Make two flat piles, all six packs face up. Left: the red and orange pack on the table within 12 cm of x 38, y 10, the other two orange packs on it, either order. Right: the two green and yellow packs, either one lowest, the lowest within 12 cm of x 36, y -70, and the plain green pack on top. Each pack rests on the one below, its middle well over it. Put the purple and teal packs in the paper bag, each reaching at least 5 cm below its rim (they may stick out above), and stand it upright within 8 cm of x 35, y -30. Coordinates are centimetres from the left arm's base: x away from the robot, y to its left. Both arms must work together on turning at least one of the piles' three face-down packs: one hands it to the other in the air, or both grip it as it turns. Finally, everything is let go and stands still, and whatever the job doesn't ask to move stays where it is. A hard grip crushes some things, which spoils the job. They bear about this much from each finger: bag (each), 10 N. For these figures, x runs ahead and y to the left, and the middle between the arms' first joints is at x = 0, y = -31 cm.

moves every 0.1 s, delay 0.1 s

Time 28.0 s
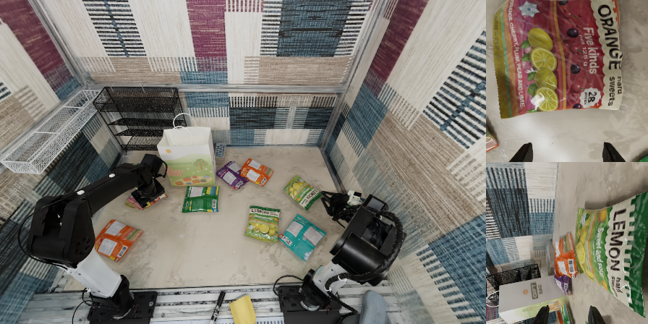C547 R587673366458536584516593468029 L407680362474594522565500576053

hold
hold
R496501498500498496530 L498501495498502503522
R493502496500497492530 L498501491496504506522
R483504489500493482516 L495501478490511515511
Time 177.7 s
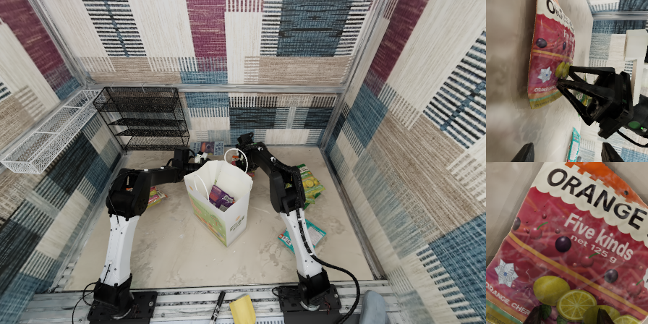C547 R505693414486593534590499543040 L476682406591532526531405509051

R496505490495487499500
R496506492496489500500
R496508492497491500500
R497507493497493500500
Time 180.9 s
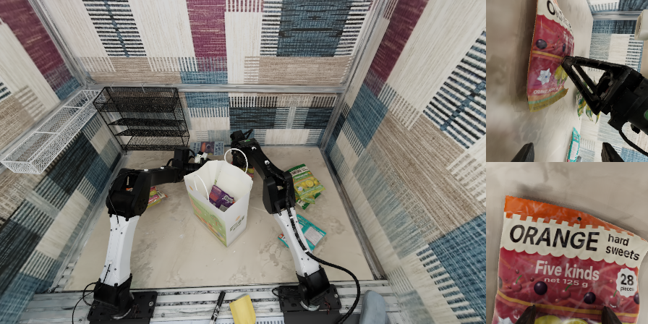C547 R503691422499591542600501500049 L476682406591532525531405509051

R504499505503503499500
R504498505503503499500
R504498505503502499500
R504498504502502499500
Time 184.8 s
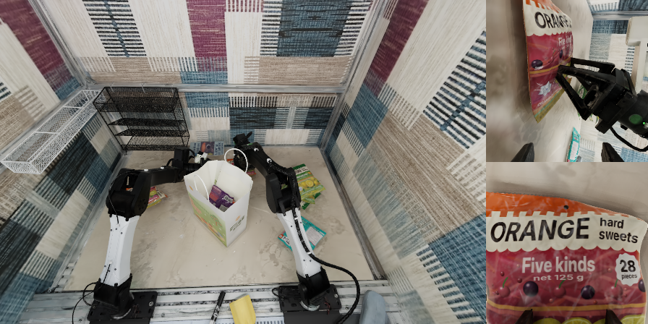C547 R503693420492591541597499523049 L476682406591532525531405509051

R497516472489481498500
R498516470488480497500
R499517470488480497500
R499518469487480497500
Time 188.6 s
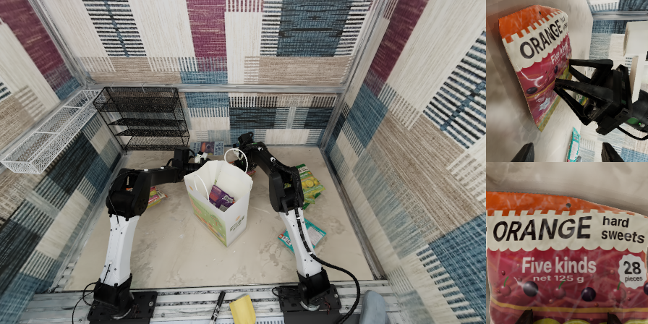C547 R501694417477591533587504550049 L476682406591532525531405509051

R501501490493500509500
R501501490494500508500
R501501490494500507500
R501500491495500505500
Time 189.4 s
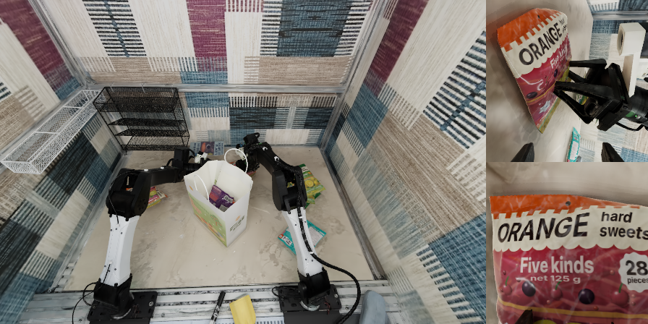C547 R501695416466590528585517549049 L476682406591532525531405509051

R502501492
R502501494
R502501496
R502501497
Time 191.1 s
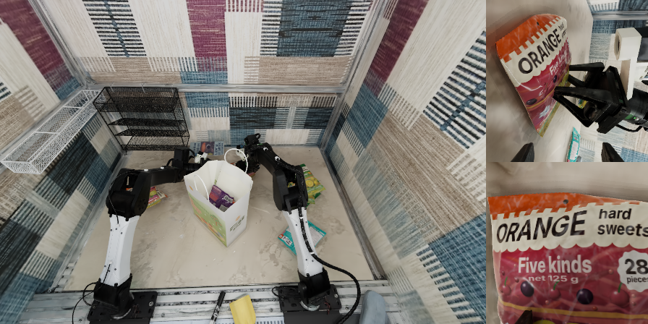C547 R501695414464590526585520549049 L476682406591532525531405509051

R501503500
R501504500
R501503500
R501503500
R501503500
R501503500
R501503500
R501503500
R500503500
R500503500
R501503500
R500503500
R500503500
R501503500
R501502499
R501501499
R503498498
R504494497
R506490495
R508485494
R509480493
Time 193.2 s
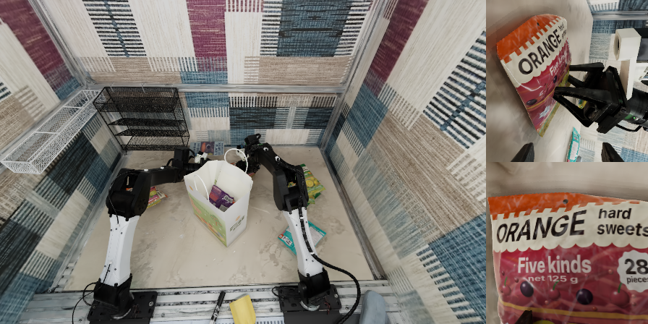C547 R502695414464590525585520549049 L476682406591532525531405509051

R510475493
R510468492
R509461493
R506459496504499500500
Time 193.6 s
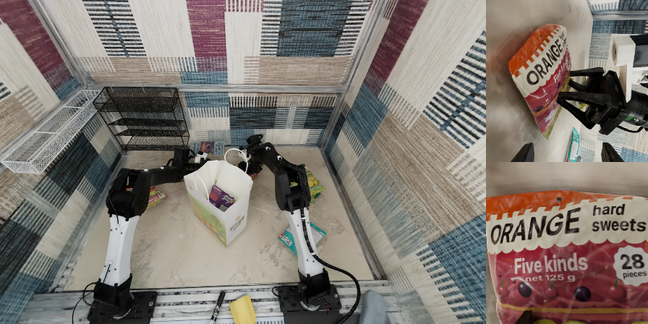C547 R505695411466591521586521547049 L476682406591532525531405509051

R503457501507499501500
R499459505508498502500
R496459508510498503500
R495460511510498504500
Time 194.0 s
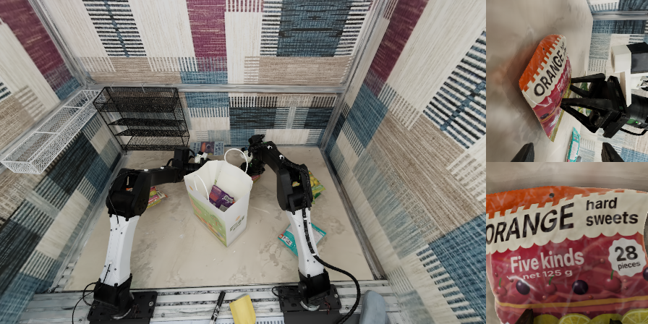C547 R508694407469593518587520545049 L476682406591532525531405509051

R494460512511498504500
R494460512511498504500
R494460512511498504500
R494462512510498504500
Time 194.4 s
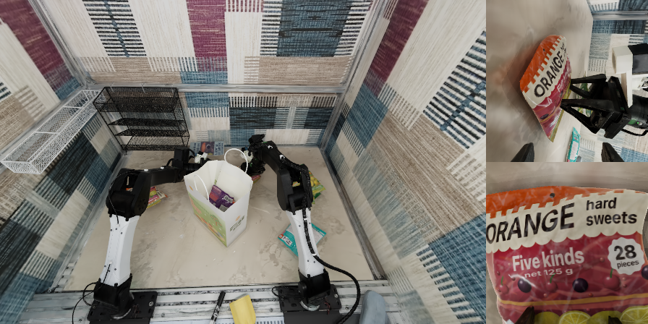C547 R508692407469593518587520546049 L476682406591532525531405508051

R494471510508499504500
R495483509506499503500
R495494505503500503500
R496500504
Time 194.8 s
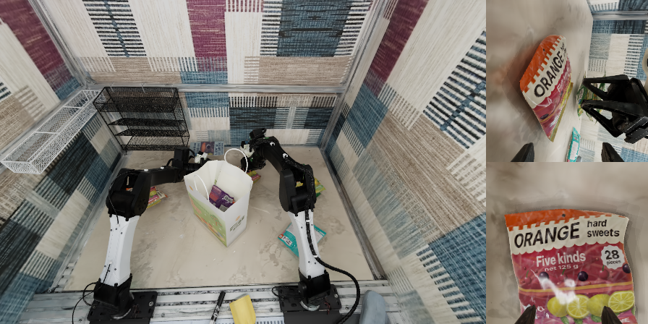C547 R508684409467591525586518548049 L476682406591532525531405508051

R497500503
R498501502
R499502501
R500502500
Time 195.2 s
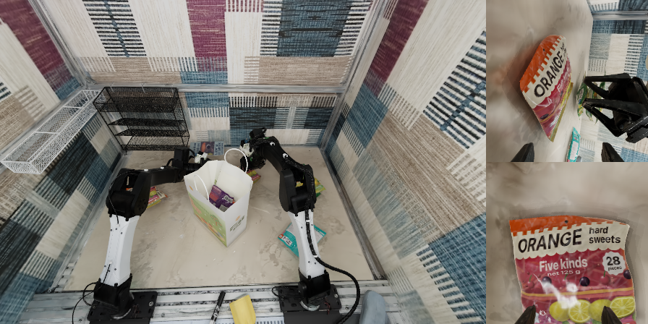C547 R507684410465590526585519549049 L476682406591532525531405508051

R500502500
R500503499
R501503499
R501503499
R501503499
R500503499
R500503499
R500503499
R500503499
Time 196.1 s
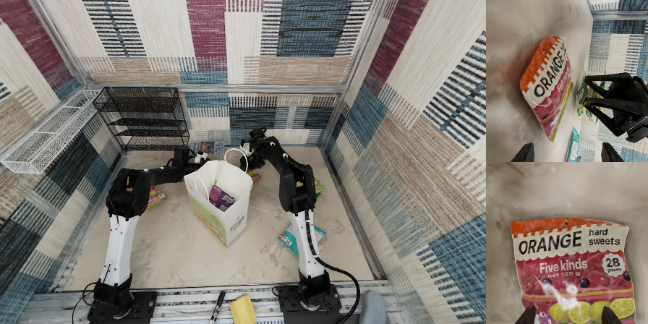C547 R507683411465590526585519548049 L476682406591532525531405508051

R500503499
R503503502501499499461 L502501499500499500500
R505503505502499499461 L505503498500498500500
R511504514506499498479 L511508494500496501500
R517505522510499497500 L518510492500494501500
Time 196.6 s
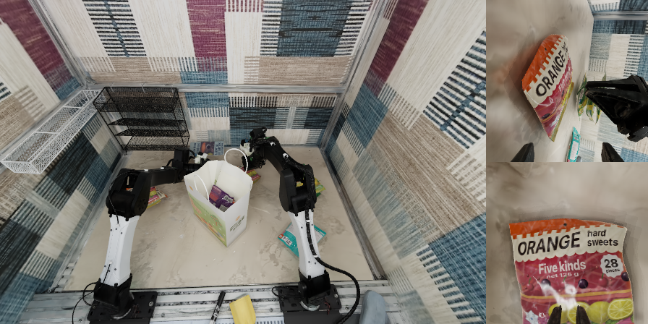C547 R507683411465589527585519548011 L476683405591532526531405510051

R523506530514498496500 L525511490501491501500
R527508535516497494500 L528508491502489500500
R527508538518497493500 L525504497503489499500
R525510539518497493500 L520501503504490499500
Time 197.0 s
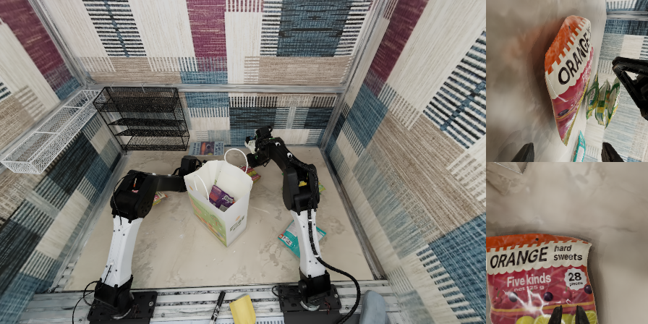C547 R514683419465586538586513550010 L484691399589536528532407515051

R518522529514497494500 L513498511505491498500
R512532521509498494500 L508502513504493499500
R506542512505498495500 L505507511503495499500
R502546507503499496500 L505512510502496500500
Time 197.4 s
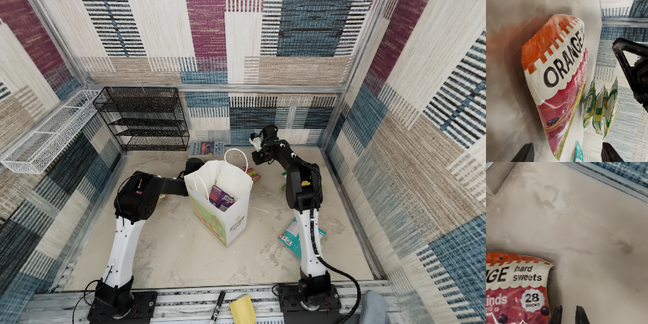C547 R519684427466581549585504553010 L488690400588534534531406514051

R501541505502499496500 L506513509
R501534505501499497500 L506515507
R501525506502499497500 L505515506
R501521504502499497500 L505514505
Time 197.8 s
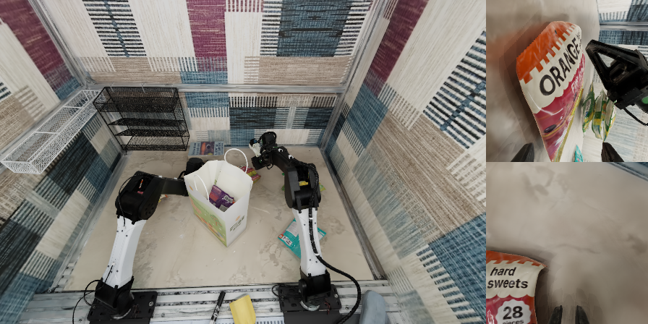C547 R519693428467580549585503553010 L489690401587533536530406513051

R501519502501500497500 L504513505
R501518501500500497500 L504512505
R502517501499500497500 L504513504
R502517501499500497500 L503512503
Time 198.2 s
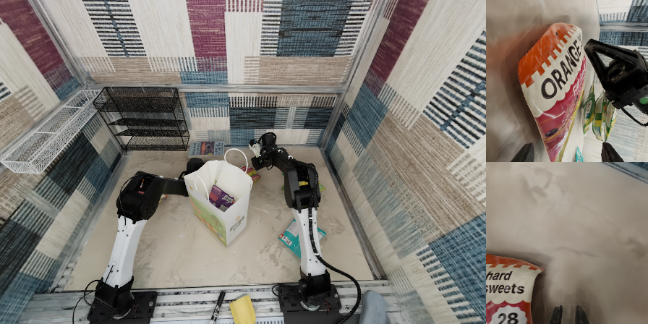C547 R519694428466579551585502553010 L489691402587533537530406513051

R502517501499500497500 L502508501
R502515500499500497500 L501501502
R502510500 L500497502
R501503501 L500498501
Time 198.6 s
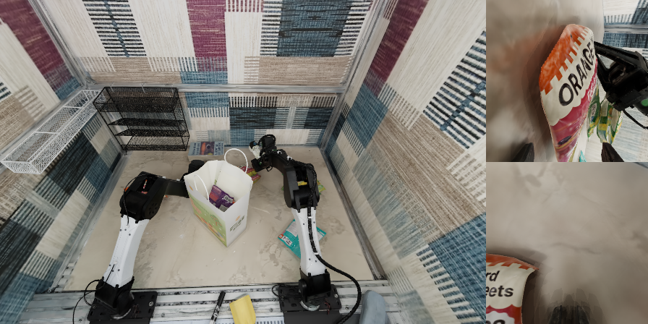C547 R519698428468581550585501553010 L490693402586533538530406514051

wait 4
R499499499
R498500499
R496499497
R495499496
R493499494
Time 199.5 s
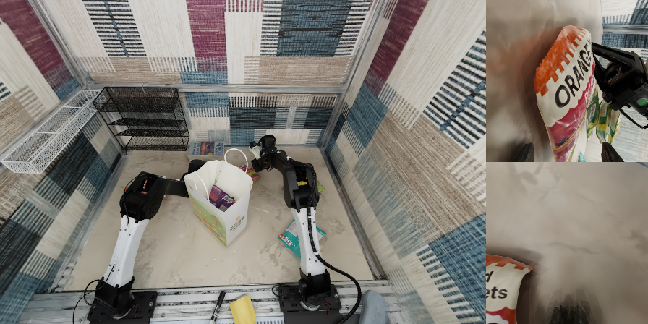C547 R520698429469581550585500553010 L490693402586533538530406513051

R491498493
R490496492
R500500500500500500500
R500500500500500500500
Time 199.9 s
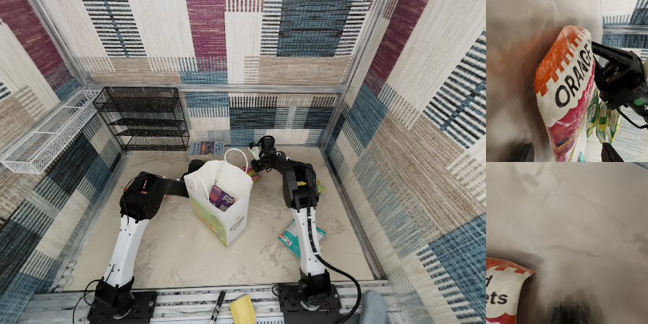C547 R519699429469580552585499553010 L490693402586533538530406513051

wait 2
R500498499
R500497498
R499495496498500500500
R499493495
R498492494
R496491492497500500500
R494491490497500501500
R492491489497500500500
R490491487497500500500
R488491485497500500500
R486491483497500501500
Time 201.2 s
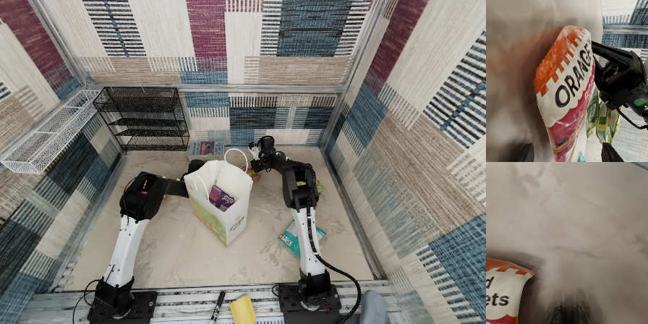C547 R519699429469580552585498553010 L490693402586533538530406513051

R487492485497500501500
R488492485497500501500
R488491486
R486492484497500501500
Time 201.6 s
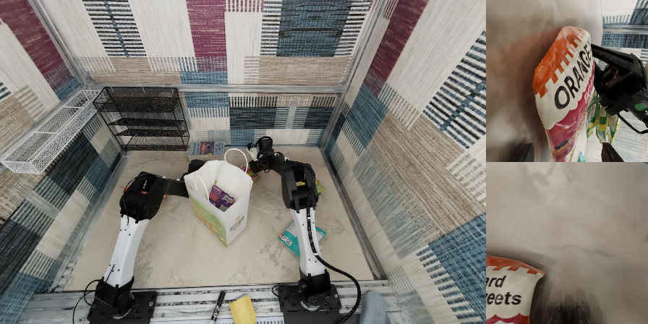C547 R517699427469580552585498553010 L490693402586533538530406513051

R486492484497500501500
R485492484497500501500
R485492484497499501500
R487492485497500501500
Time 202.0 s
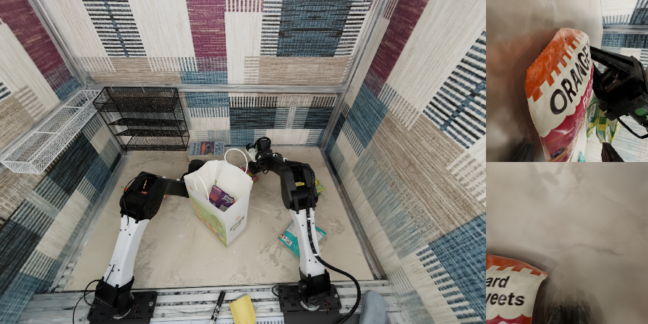C547 R515699426470580552585498553010 L490693402586533538530406513051

R488492485497500502500
R489492486497500502500
R490492487497499502500
R490492487497499501500
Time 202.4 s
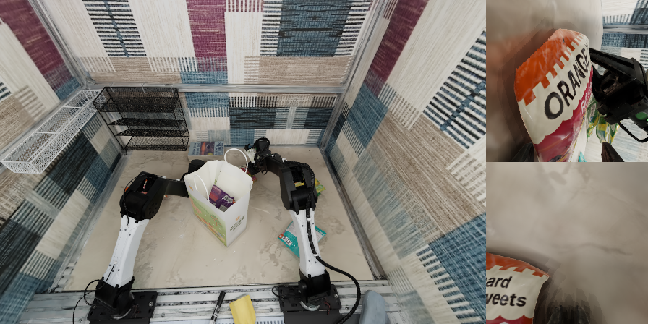C547 R514699425470580552585498553010 L490693402586533538530406514051

R491492487497499501500
R491492487497499501500
R491492488497499501500
R491492488497499501500
R493493489497499501500
R496492493
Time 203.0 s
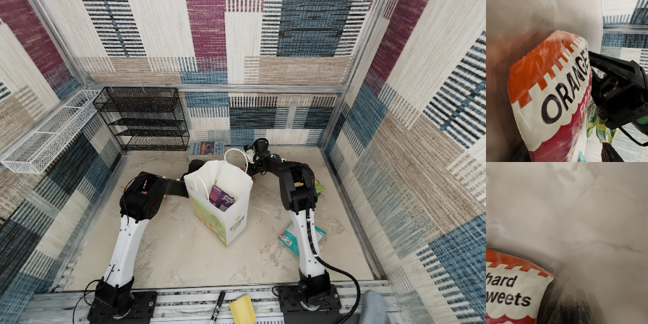C547 R512699423469581550585499553010 L490693402586533538530406514051

R500492498
R501492502
R500492504
R500492505503500502500
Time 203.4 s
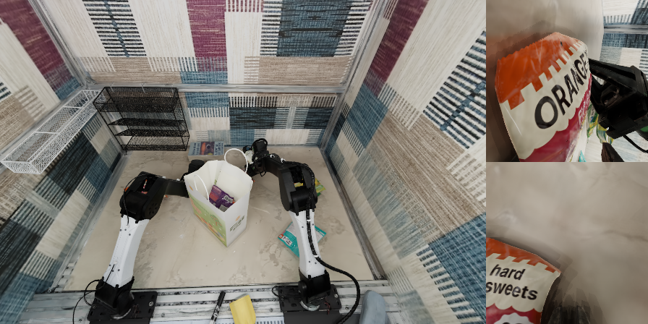C547 R511699421470582548585500553010 L490693402586534537530406514051

R500493505503500501500
R500494505
R501496505
R501497505
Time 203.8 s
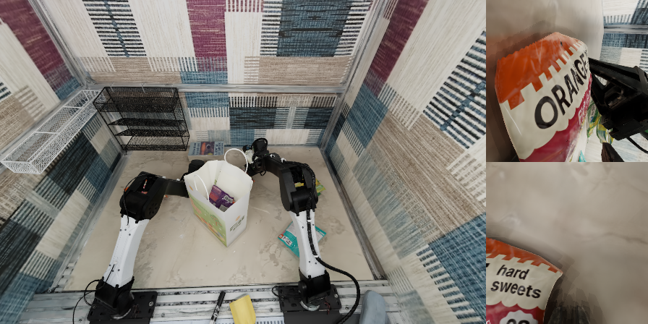C547 R511697421469582548584501554010 L490693402586534537530406514051

R501498505
R501498504
R501499503
R501500502
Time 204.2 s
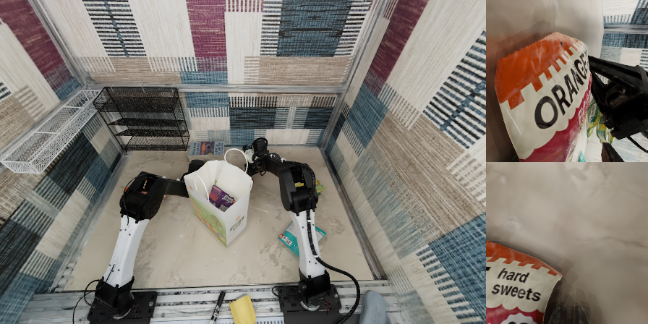C547 R511697421468581549584500554010 L490693402586534537530406514051

hold
hold
hold
hold
R502499501 L499500500500500500487
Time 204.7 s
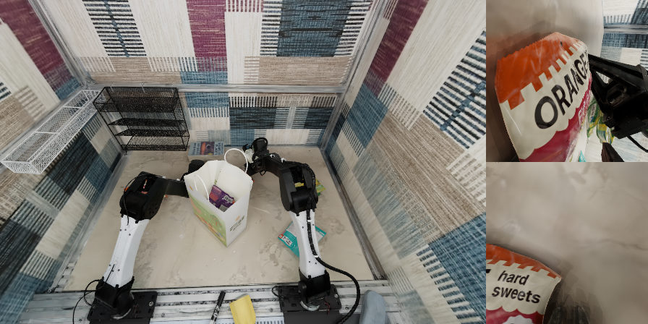C547 R511697422468581550584500554010 L490693402586534537530406514051

R504496503 L498500499500500500487
R507487505 L498500499500500500478
R510479508 L498500498500501500485
R511464508 L499500498500501500478
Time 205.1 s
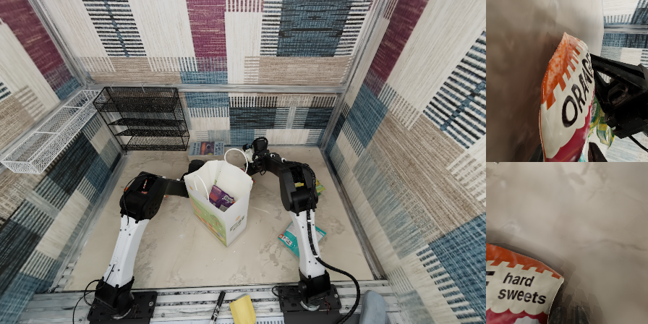C547 R511695422468581550584500553010 L490693402586534537531406514028

R511455505 L500500498500501500484
R510455493500500501532 L500501498499500500488
R509457483500500502532 L498506498496499501492
R512466471502501503517 L497510497494498502493
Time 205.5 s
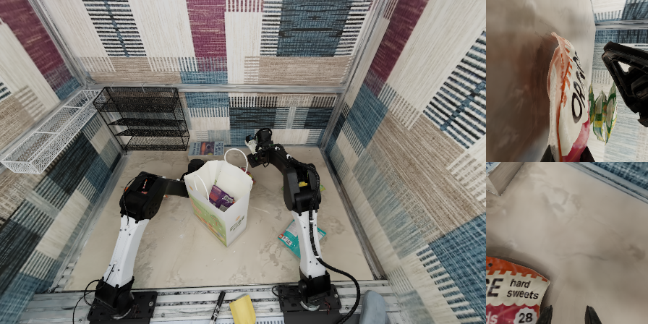C547 R514683425469579553585499552033 L491690402588529537528404508015

R514477465503502503500 L496513497494498503500
R517485460505503504500 L498508498496499502500
R518483463509504506500 L499505499
R520475462513505508500
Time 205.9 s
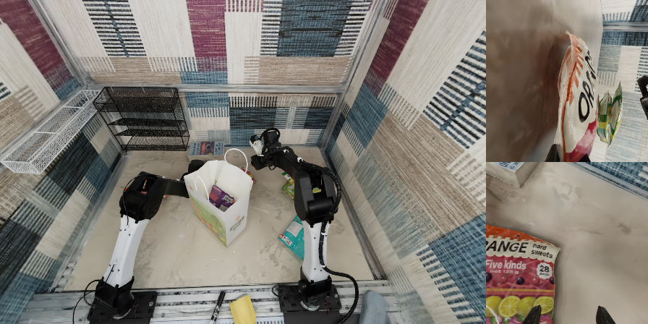C547 R520674412468577556586499551041 L490693401587533537531406513011

R521466461516505509500
R522459458519506510500 L500498501
R523456454520506511500 L500497501
R520462459518506510500 L501497501
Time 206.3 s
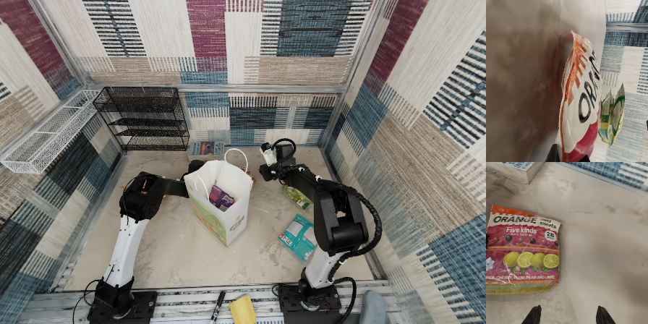C547 R528666394466567567589499546041 L490694401586534536531406515011

R518468467516505509500 L501497500
R509481486510503506500 L501497500
R503495497504501504500 L501497501
R499504504 L501497501
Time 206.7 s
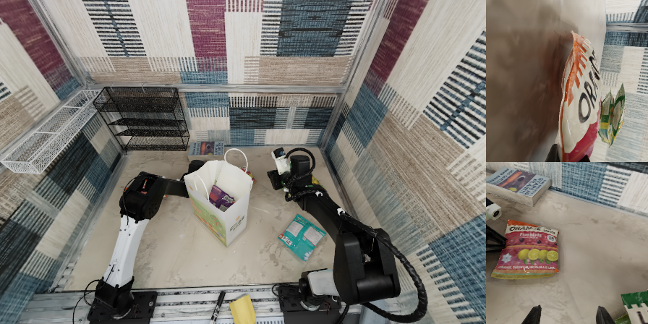C547 R534655383465552578591498542041 L490694401586535536531406515011

R499508503 L501497501
R500509503 L501497501
R500510503 L501497501
R501510503 L501498501
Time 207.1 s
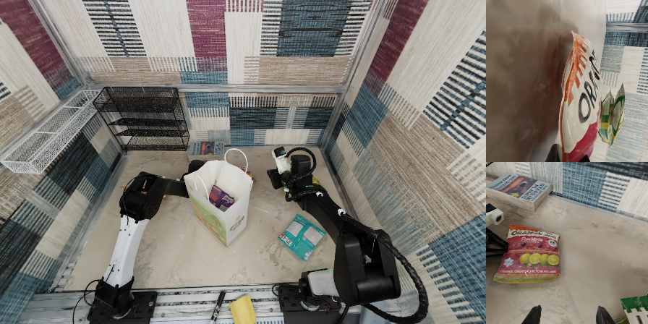C547 R534654383465551579591498542041 L490694401586535536531406515011

R501510502 L500498501
R500507500 L500498501
R500502500 L501498500
L501498500
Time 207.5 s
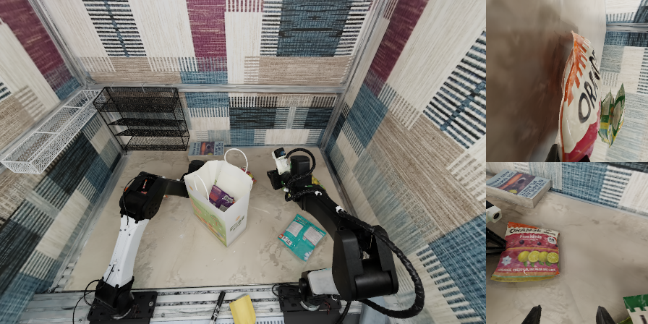C547 R534656384465552578591500541041 L490694401586534536531406515011

L501498500
L500498501
L500498500
L501498500
L501498500
L500498501
L500498501
L501498500
L501498500
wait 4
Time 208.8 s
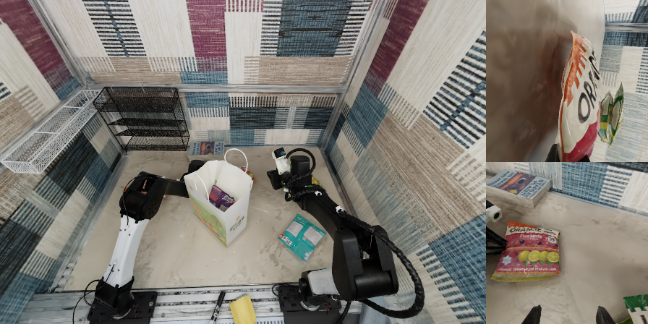C547 R534656384464552578591500542041 L490694401587534537531406514011

hold
L499496500
L498493501
L496483501499498502500
L495473501499498503500
L492459502498497504500
L490447504499496505500
L485442507501494509500
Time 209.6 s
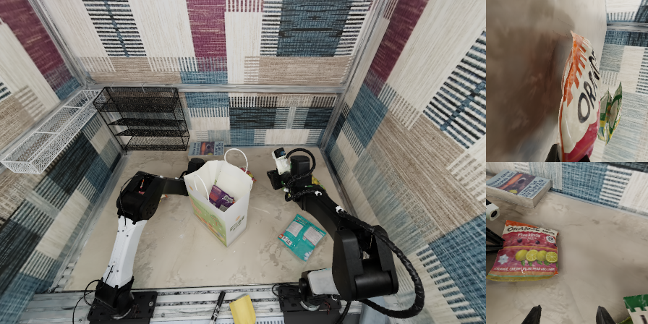C547 R534656384464552578591500542041 L489690400586537535532407517011

L481443509502493513500
L473448510503492520500
L466454509504490527500
L459461507505490534500
